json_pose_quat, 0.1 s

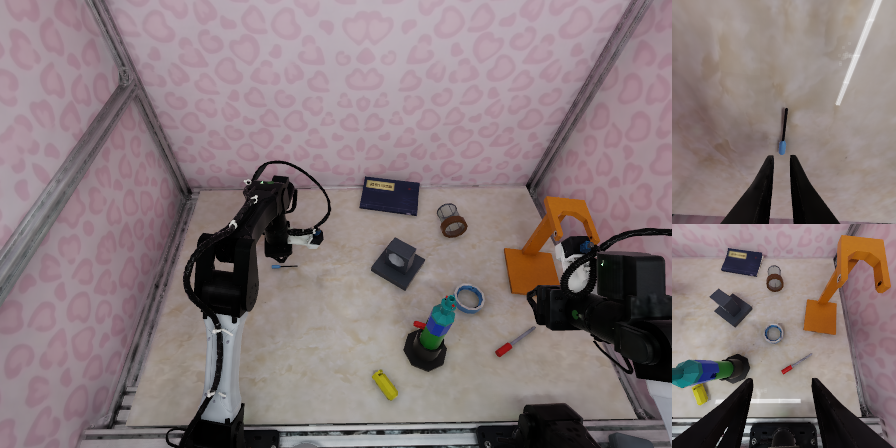R 197 -304 276, 65 0 -76, 0 -100 0, 61. L 446 230 54, 0 1 -100, -99 -11 0, 18. Camera -108 85 871, 63 -1 -78, -1 -100 0
{"right": {"position": [0.197, -0.304, 0.276], "rotation": [0.000, -0.939, -0.001, -0.345], "gripper": 0.061}, "left": {"position": [0.446, 0.230, 0.054], "rotation": [0.004, -0.744, 0.668, 0.004], "gripper": 0.018}}

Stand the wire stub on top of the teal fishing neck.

{"left": {"position": [0.446, 0.229, 0.052], "rotation": [0.004, -0.741, 0.671, 0.002]}}
